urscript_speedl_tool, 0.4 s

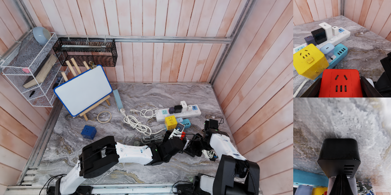R 248 827 330, -31 92 22, -54 1 -84, 0. L 186 767 376, 52 40 75, 83 -3 -56, 60. Camera 872, 1 77 64, 100 -1 0

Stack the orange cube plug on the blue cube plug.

speedl(in_tool([-0.033, -0.038, -0.018, 0.02, -0.01, 0.01]), a=5) # right
rq_move(254) # right
speedl(in_tool([-0.016, 0.002, 0.022, -0.01, 0.07, -0.04]), a=5) # left
rq_move(138) # left
